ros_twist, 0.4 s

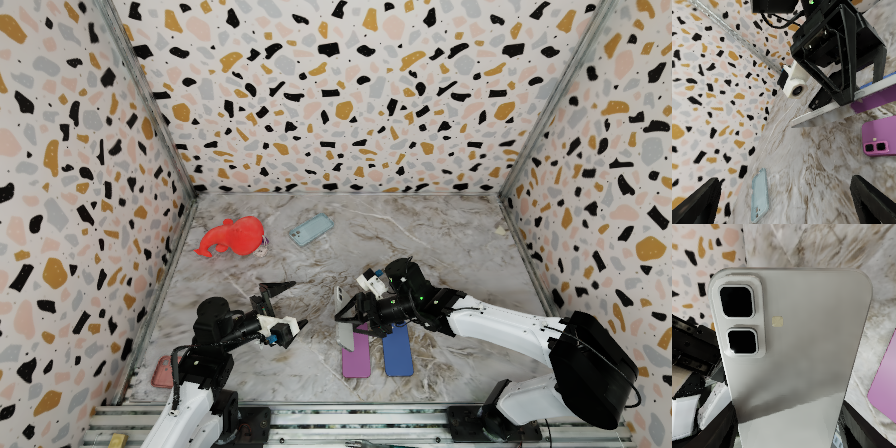R 187 26 147, -3 85 -52, 0 -52 -85, 71. L 207 143 199, 52 -84 -14, -62 -26 -74, 93. Camera -136 61 893, 64 -1 -77, -1 -100 1

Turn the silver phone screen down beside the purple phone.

right_twist: {linear: {x: -0.009, y: 0.034, z: -0.030}, angular: {x: -0.33, y: -0.01, z: 0.01}}
right_gripper: {position: 0.064}
left_twist: {linear: {x: -0.024, y: 0.082, z: -0.014}, angular: {x: -0.12, y: 0.50, z: 0.50}}
left_gripper: {position: 0.094}
